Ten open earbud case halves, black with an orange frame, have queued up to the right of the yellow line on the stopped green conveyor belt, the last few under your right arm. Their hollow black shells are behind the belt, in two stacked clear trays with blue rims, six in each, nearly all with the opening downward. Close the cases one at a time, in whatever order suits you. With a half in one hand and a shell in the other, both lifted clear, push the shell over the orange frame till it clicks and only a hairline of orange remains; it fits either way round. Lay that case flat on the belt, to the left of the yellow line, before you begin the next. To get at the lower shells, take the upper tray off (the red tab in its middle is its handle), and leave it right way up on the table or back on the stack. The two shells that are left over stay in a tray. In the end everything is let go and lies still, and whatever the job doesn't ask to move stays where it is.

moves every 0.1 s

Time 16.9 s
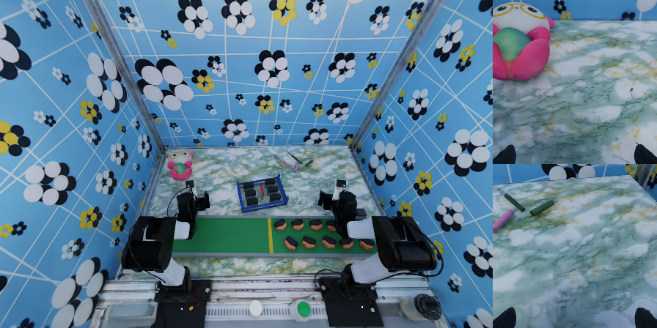C550 R598707374513545588599499486093 L438706374494544590600501507093

R500495501501500500500 L506494500501507504473
R500490501503500500500 L513487500502514508473
R500485502504500500500 L520482500502521512486
R500480503505500500500 L525477500503524513500
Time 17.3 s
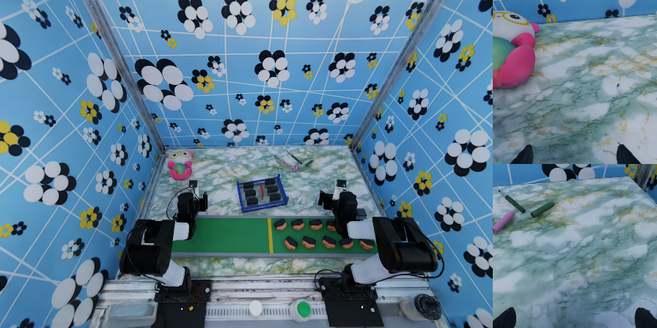C550 R598706374513544589599500486093 L442704374503544590600507494066

R500483503505500499500 L528479499502526513500
R500488503503500499500 L530481500501527513500
R501492503 L532482499500528513500
R501492503 L534483498499528513500
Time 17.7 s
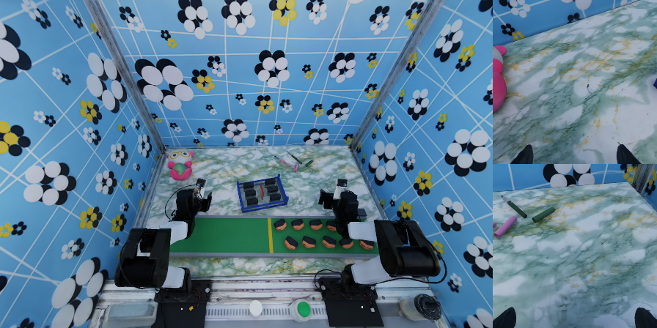C550 R598704374513543589599499486093 L450700373520546587594518470066

R501492503 L536486495498528512500
R501491503 L538488493497529512500
R502491504 L539490490496529511500
R501493504 L539490489496529510500
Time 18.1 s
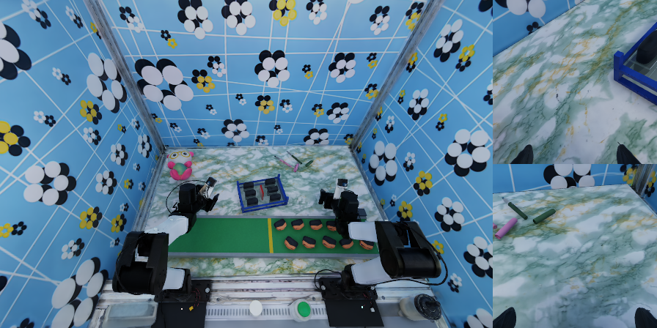C550 R598703374513542590599499486093 L460698372537552577580525445066

R501495503 L539491488496528510500
R501496503 L539492486496528509500
R501498502 L538493485496528509500
R500498502 L537495484495528509500
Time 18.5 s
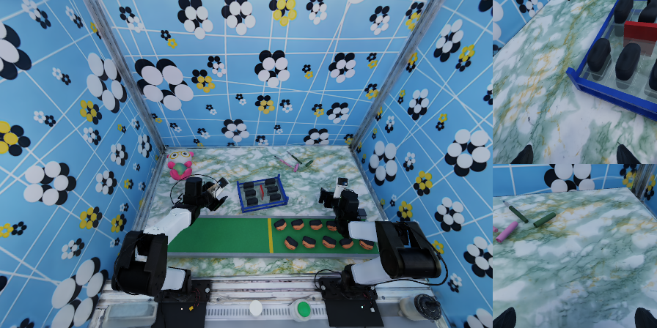C550 R598702374513541590599499486093 L472695369550558564560529425066

L537498484493528509500
L538501482492528509500
L537502481492528508500
L536502479492528508500
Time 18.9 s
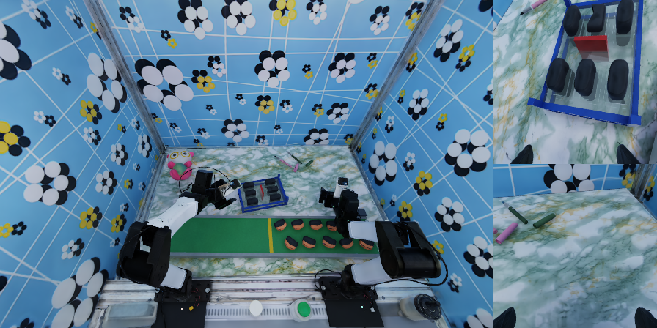C550 R598702375513541590599499486093 L483694366559567545535529411066

L535502478492528508500
L535501478492528507500
L534502477492528507500
L533502476492528507500
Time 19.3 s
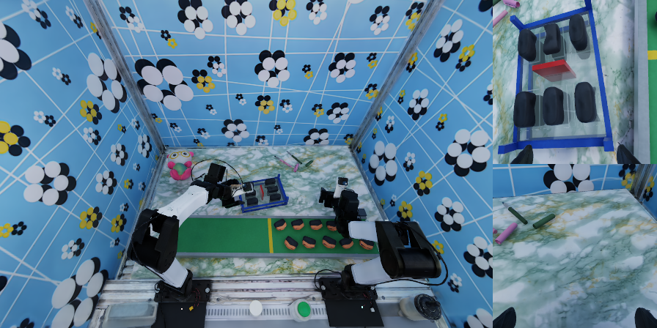C550 R598702375513541590599499486093 L495695362563574525508526404066

L532503474491528507500
L532502473491528507500
L531503473490528506500
L530503471490528506500
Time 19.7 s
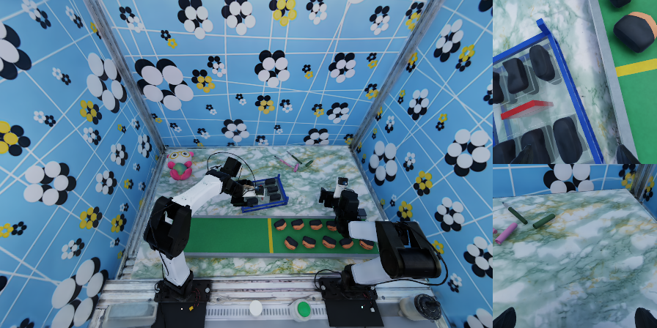C550 R598702375513541590599499486093 L506695359561579504480521404066

L528503470490528506500
L527503469489528506500
L526503468489528506500
L524504467489528506500
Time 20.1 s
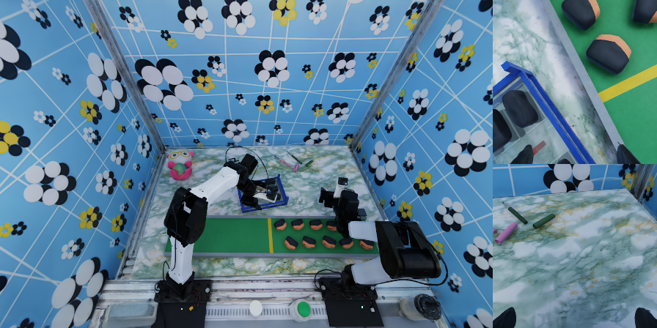C550 R598702375513541590599499486093 L518696355554583485453515413066

L522504464488528506500
L521504463488529506500
L511502469489520505500
L508501470489518505500
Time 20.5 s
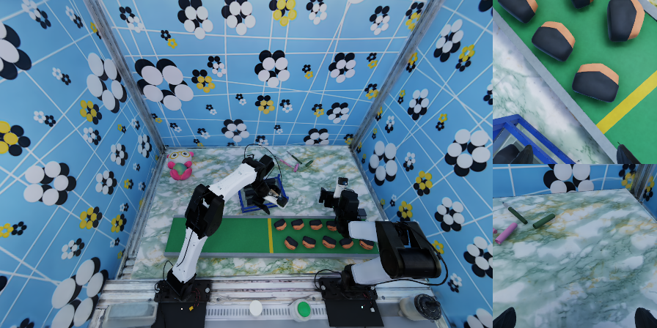C550 R598702375513541590599499486093 L527698349545584470432510427066

R500501499 L505500470489517505500
L508500474491517504500
L503501475491512504500
L500501474490511504500
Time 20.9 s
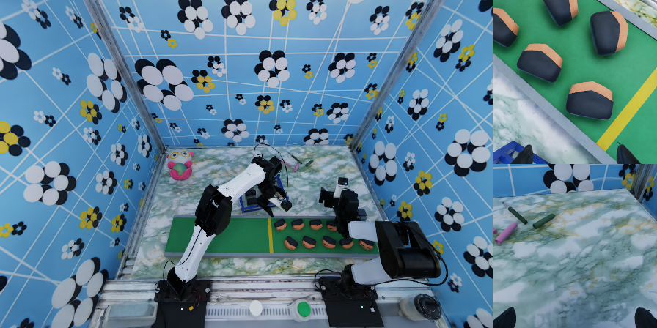C550 R598702375513541590599499486093 L531699345538584462422507437066

L498500478491509504500
L500500481492509503500
L500501480492508504500
L500501480492508504500
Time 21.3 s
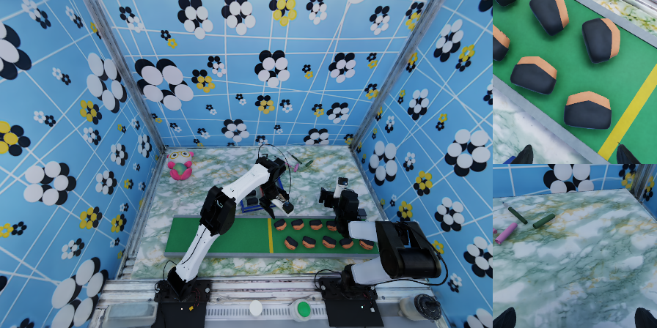C550 R598702375513541590599499486093 L533699344535584458418506443066

L500500480492508504500
L498501481492507504500
L496500483492505504500
L493500484492503504500
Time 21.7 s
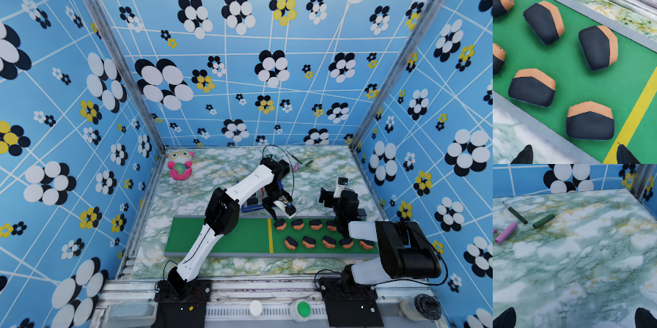C550 R598702375513541590599499486093 L535700342532584456415506448066

L493499486493502504500
L493499487493501504500
L493499487493501504500
L493499488493501504500
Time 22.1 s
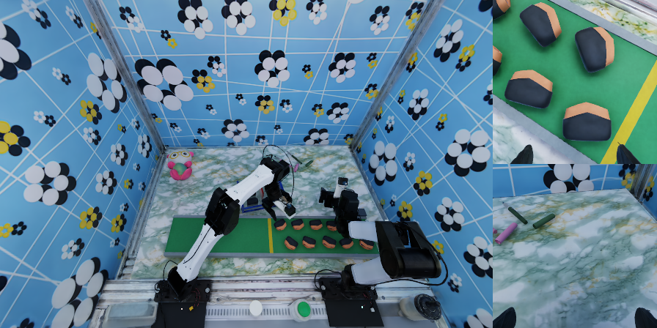C550 R598702375513541590599499486093 L535700341531584455414504449066

L494499489494501503500
L496499491495501502500
L498499493496500501500
L499499496
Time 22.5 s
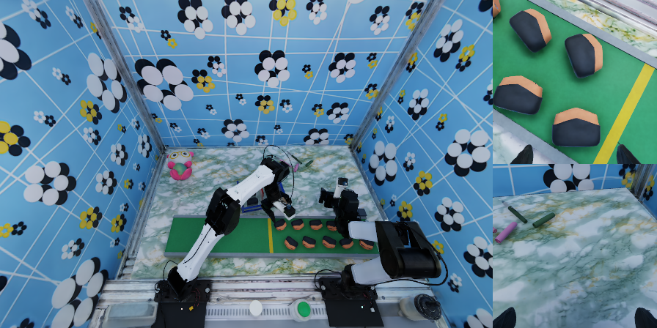C550 R598702374513541590599499486093 L533700339529582451414500450066

hold
hold
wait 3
L501507500
L502513499501501500500
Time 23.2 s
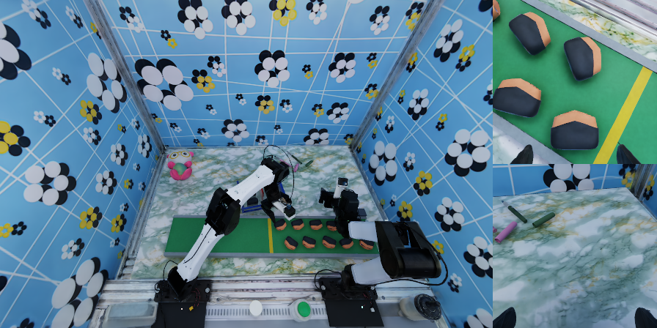C550 R598702374513541590599499486093 L533700338529582450414499449066

L502520498
L503521499
L504515500
L504512502503501499500
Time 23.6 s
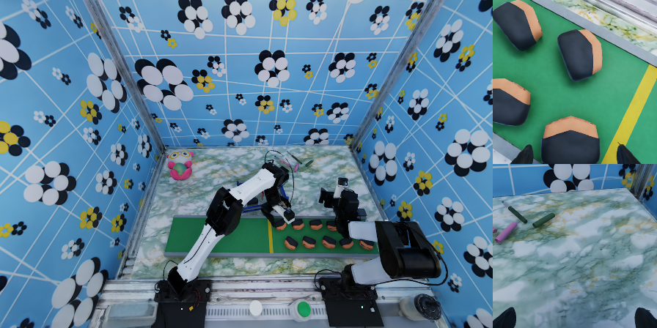C550 R598702374513541590599499486093 L534706337527581449413498450066

L503511503
L501513502
L500515501
L500512501
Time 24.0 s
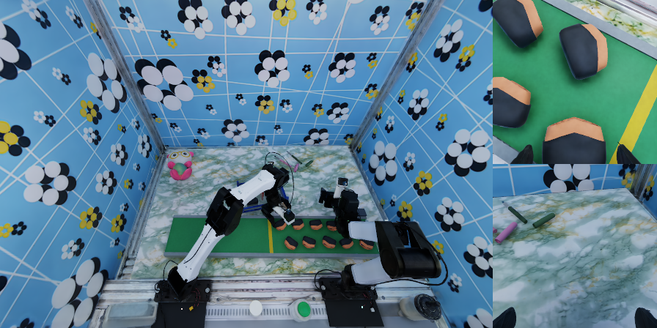C550 R598702374513541590599499486093 L534708337528581449413499450066

L500511502
L501512502
L500512501
L499512501
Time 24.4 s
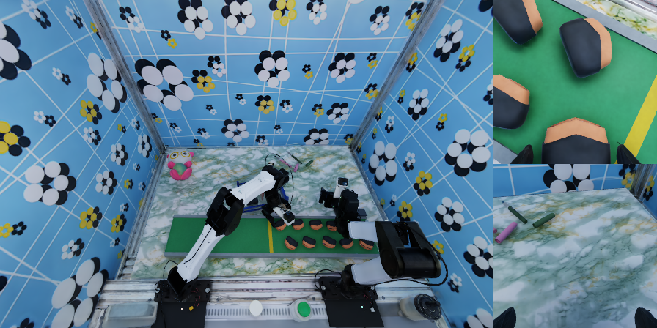C550 R598702374513541590599499486093 L534710337528581449413499450066

L499510501
L499508501
L499507501
L499507500
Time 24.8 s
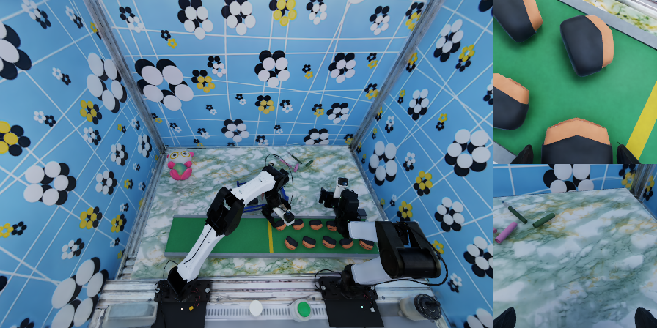C550 R598702374513541590599499486093 L534711338528582450413500450066

L499507500
L499505500
L500503501
L499502501
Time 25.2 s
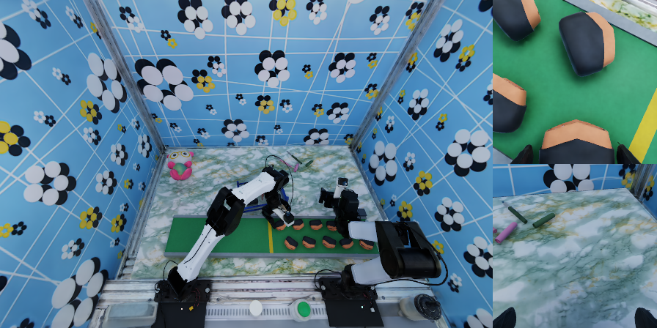C550 R598702374513541590599499486093 L535712337528582450413500451066

L499501501
L498501501
hold
hold
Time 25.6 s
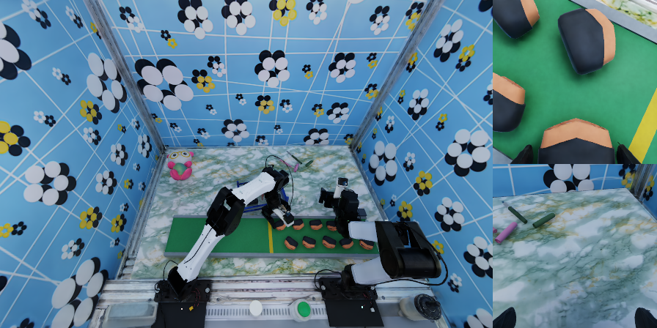C550 R598702374513541590599499486093 L534712338528582450413500451066

hold
hold
R495495501498496498460 L500499500499500500472
R490489503497493496460 L500499500499500500472
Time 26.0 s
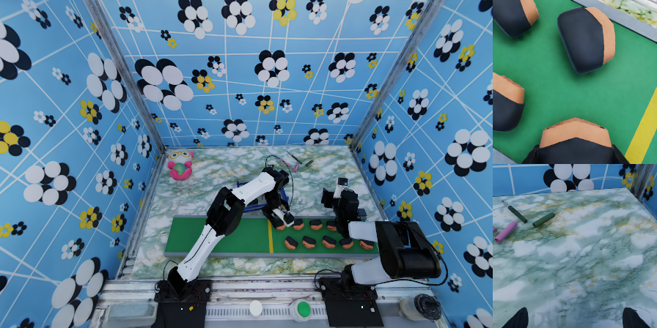C550 R598702374513542590599498487064 L534712338528582450413499451053

R483487504494487492465 L500494500499500500485
R477485506492483490485 L500488500500500499486
R471490505488480488493 L500479500500500499486
R468497501485478487500 L500470500500500499486
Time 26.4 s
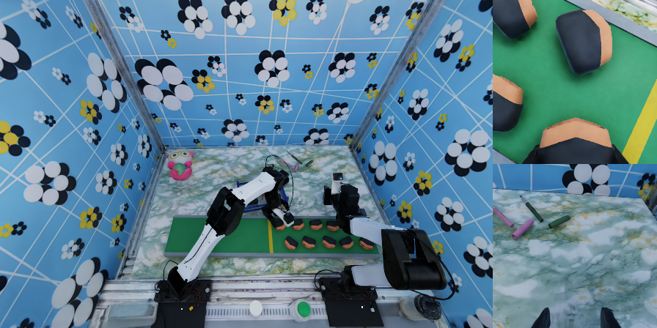C550 R593697376505545589599488500039 L534711338527582450413499451052

R466502498483477486500 L499466503500499499490
R466503496482477486500 L496468504500498499490
R465503494482477487500 L490474504499496500490
R465502493482477487500 L487478506498495500490
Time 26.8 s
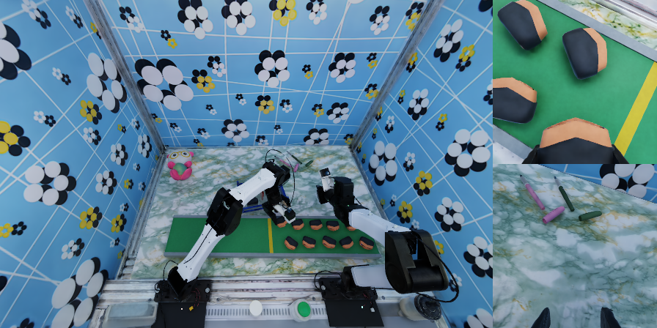C550 R583696377494557582594477523039 L534705338527582450413499450052

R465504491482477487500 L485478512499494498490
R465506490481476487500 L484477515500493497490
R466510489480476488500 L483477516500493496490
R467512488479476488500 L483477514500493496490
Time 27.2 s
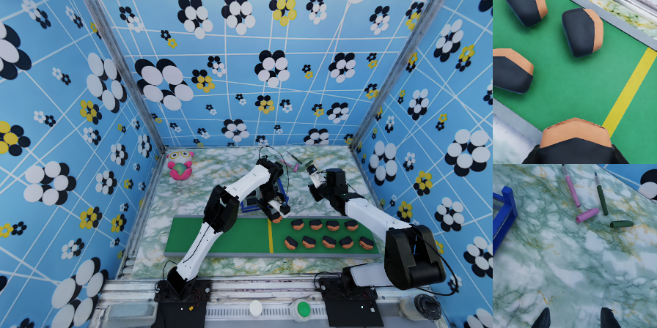C550 R573694378485568571583470546039 L529705343529582451417496445052

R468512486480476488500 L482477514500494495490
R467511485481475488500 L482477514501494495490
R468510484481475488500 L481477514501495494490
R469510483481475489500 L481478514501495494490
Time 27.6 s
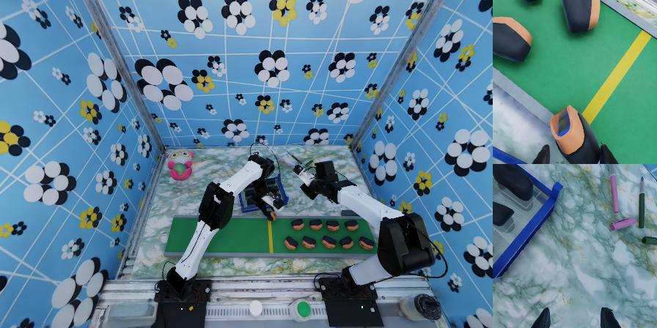C550 R563695378479579557566468568039 L522704348532582452420496440039

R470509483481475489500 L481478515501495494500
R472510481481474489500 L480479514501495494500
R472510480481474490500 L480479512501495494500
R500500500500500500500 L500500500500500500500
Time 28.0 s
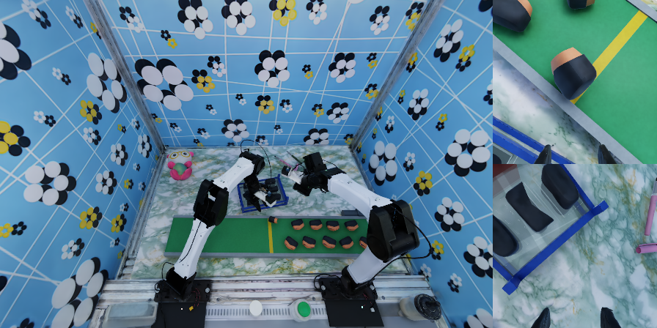C550 R555696378476587544547471583039 L515704353535581453424495435038

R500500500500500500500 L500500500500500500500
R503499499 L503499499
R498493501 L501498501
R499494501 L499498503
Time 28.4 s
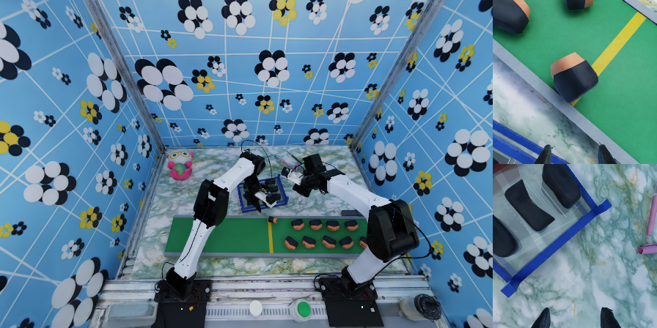C550 R555697377477586545548470583039 L516704352534581453423495436038

R499494500 L499498503
R499494500 L499498502
R497494499497497499500 L503493499501493499528
R496495497495494498500 L506489495501487498528
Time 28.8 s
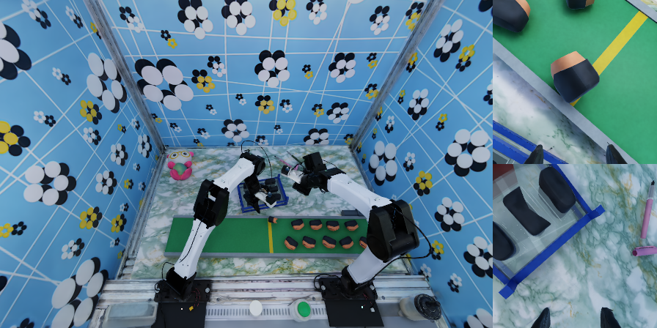C550 R555694379476586546547469582039 L516706351534581452425493435057

R493499493492491498500 L510482489501480496515
R491506489489489497500 L518468489504475493500
R488509485487486497500 L525462490505472489500
R486508484487485497500 L530464489505471486500
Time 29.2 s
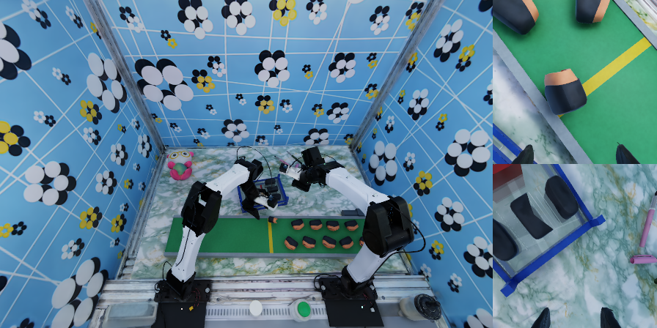C550 R553692380475588540539471587039 L516703345543582461441493420065

R484508482487483498500 L531472489502471485500
R483508481487483498500 L530477492501471484500
R483509480486483498500 L529481496500474483500
R483510479486482498500 L527484498501476483500
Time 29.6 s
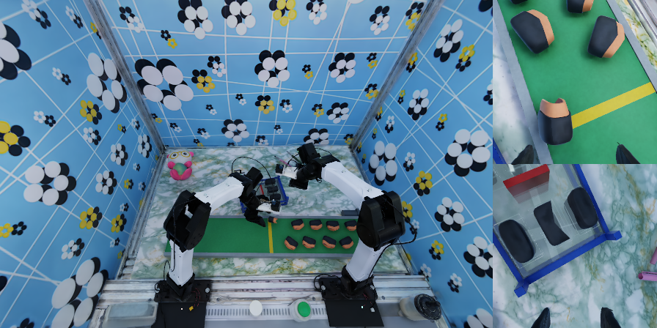C550 R549692379472591531526476594039 L519702338556578473464493407065

R483511479486482498500 L523490502502483485500
R483512478486482499500 L519496504503490487500
R483513477486482499500 L517495505505495488500
R483513477486483499500 L513495501505498490500
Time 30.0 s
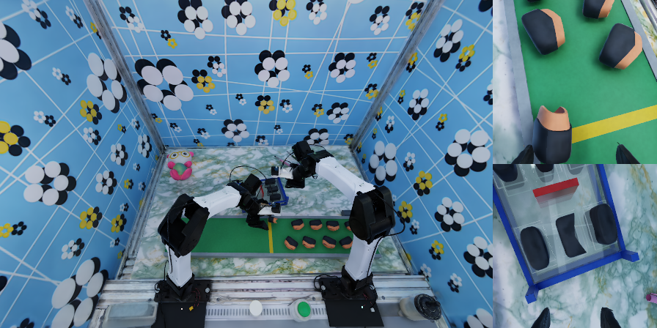C550 R544693378470593520511482598039 L521706337562576479475493403065

R483513477486483500500 L511490497505499491500
R483513477486483500500 L510485495505500491500
R484514476486484500500 L509481495505500491500
R486514476486485500500 L509479497505501491500
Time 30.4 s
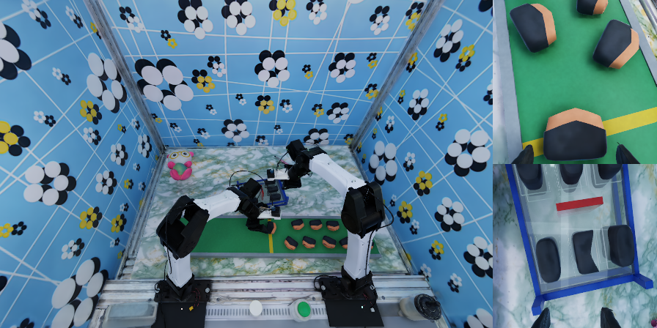C550 R539695377468594510496488599039 L521708334563575479475494403065

R488513476487487500500 L508480497505501492500
R490512478488489501500 L508482497505501492500
R491512478488490501500 L508483497504501493500
R491512479488490501500 L508483498504500493500
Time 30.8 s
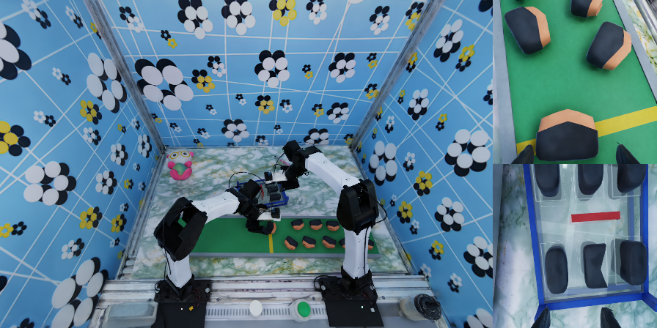C550 R536697375467594504487492599039 L521708332563575479475494403065

R491512480488490500500 L508482498505500493500
R493510480489492500500 L507483499505500493500
R495508480490494500500 L508482501505501493500
R497507480491496500500 L508483503505501493500
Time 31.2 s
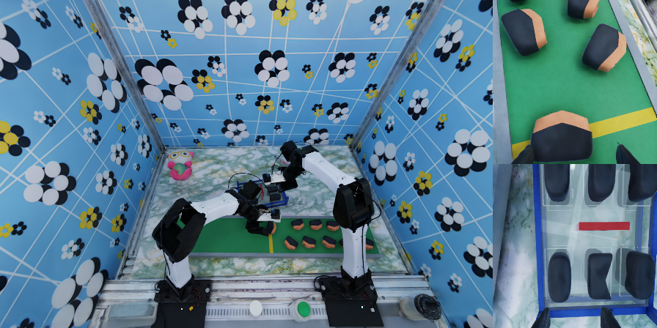C550 R535698375467595500482494598039 L521707331563574479475494403065

R498506482491497500500 L508484503505500493500
R498506482491498500500 L508484503505501493500
R498506482491498500500 L508484503505501493500
R498506485492498500500 L507485502504501494500
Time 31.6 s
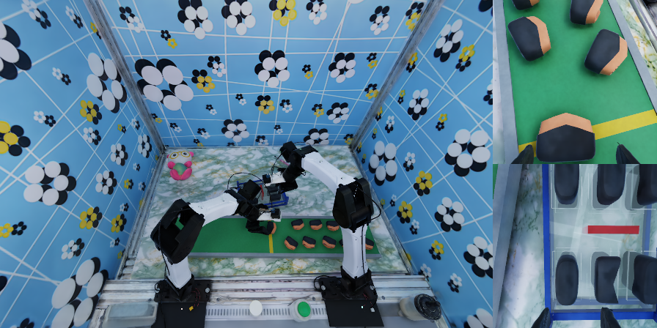C550 R534699373467594496480497598039 L522705332566573481475498403065

R499505489494499500500 L506490501502501495500
R500503494496500500500 L504496499
R501500497 L501500499
hold
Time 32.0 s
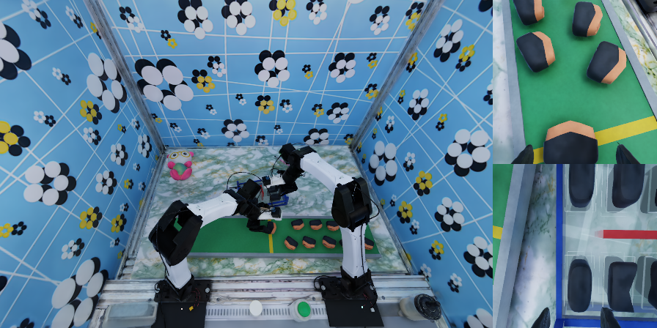C550 R534700370467594491479502598039 L523703332568571482474500403065

hold
hold
hold
R501509503501501499500 L500506503499497501500
R500516504502502499500 L500510505499496502500
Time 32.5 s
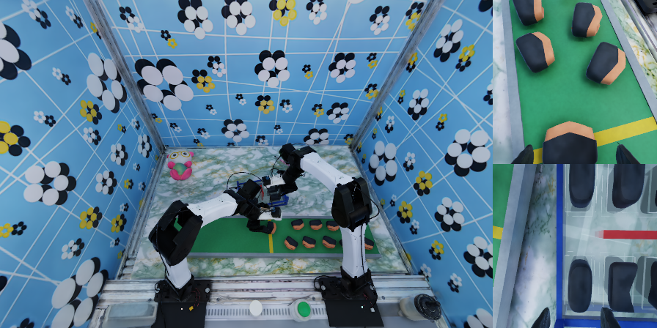C550 R534700370467594491479502598039 L523703332568571482475500403065

R500519504502503499500 L500511506499495502500
R501521503502502499500 L500515505500496502500
R500517505502502499500 L500519505500497502500
R500515505 L499521504500498503500
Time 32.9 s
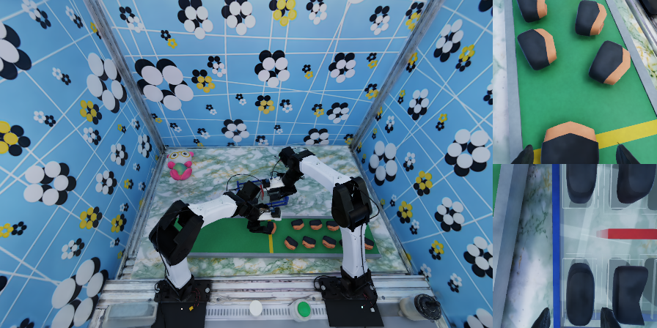C550 R534705370467594492480501598039 L523705332569570483477499403065

R501514504 L500520505500499503500
R501513502 L499516504
R502514502 L499516504
R501514502 L499517504
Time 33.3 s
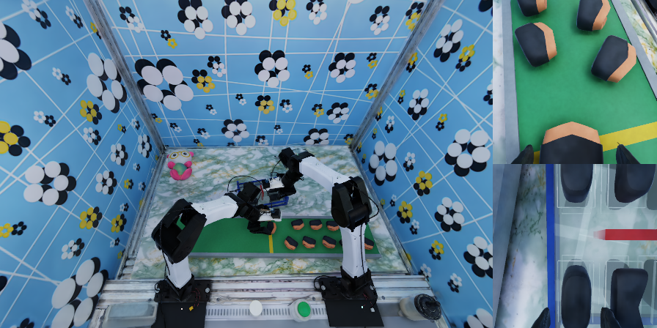C550 R534707371466594493480500598039 L524708333569570483477499403065

R502514501 L498518503
R502513501 L498517503
R502511501 L498514503
R502510501 L499512504
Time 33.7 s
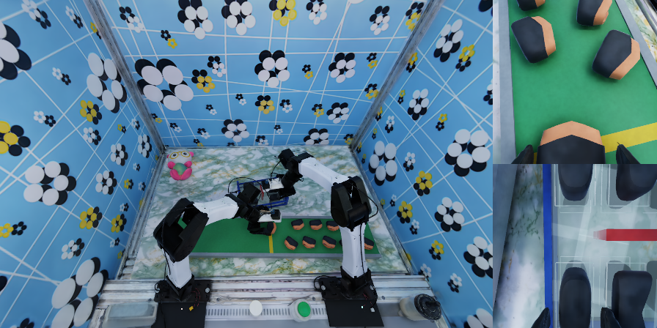C550 R534708371466594493480500598039 L524709333569570483477499403065

R502509500 L498511503
R502508500 L498511503501499503500
R502508500 L498511503500499503500
R502508500 L498511503500499503500
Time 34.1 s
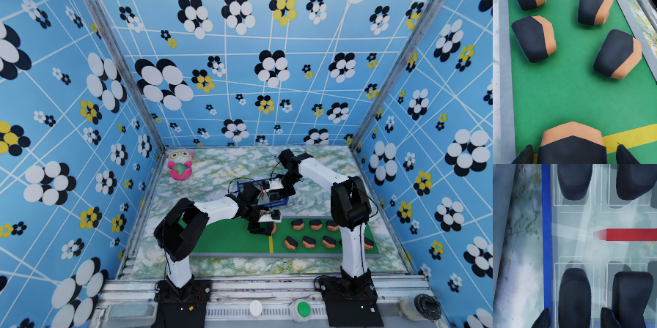C550 R534709371466594493481500598039 L524710333569570483477498403065

R502507500 L498510503
R502504501 L498506503
R501502501 L499502502
hold
